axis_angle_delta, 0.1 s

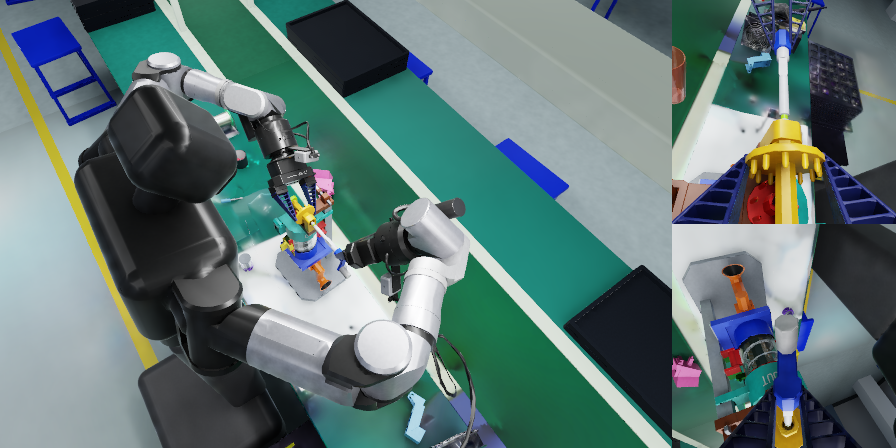R 298 -148 348, -34 48 -81, -93 -7 35, 19. L 286 -4 344, -12 -87 -47, -93 -7 35, 56. Camera 26 -536 1228, 29 45 -84, 83 -55 0

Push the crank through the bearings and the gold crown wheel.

right position: -0.1 0.6 0.0; rotation: 0.13 -0.40 0.91 0.2; gripper: 0.3
left position: 0.0 0.0 0.0; gripper: 4.1
